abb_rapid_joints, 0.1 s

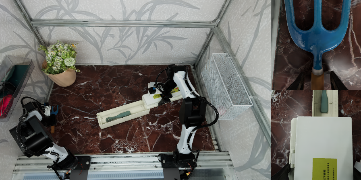R joints 4 114 103 -87 -31 -107, 341 -190 154, -17 49 -85, 95 32 0, 85. L joints 40 91 46 -30 7 25, 243 478 18, 26 6 -96, 24 -97 1, 43. Camera -136 -26 991, 54 -3 -84, -2 -100 3
T_ROB_R: MoveAbsJ [4.2,114.3,102.9,-86.7,-31.1,-106.6], vmax, fine, tool0;
T_ROB_R: g_MoveTo 84.7;
T_ROB_L: MoveAbsJ [40.4,91.0,45.7,-29.8,7.2,24.8], vmax, fine, tool0;
T_ROB_L: g_MoveTo 43.1;

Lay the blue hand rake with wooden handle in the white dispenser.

T_ROB_R: g_MoveTo 44.6;
T_ROB_L: g_MoveTo 0.0;
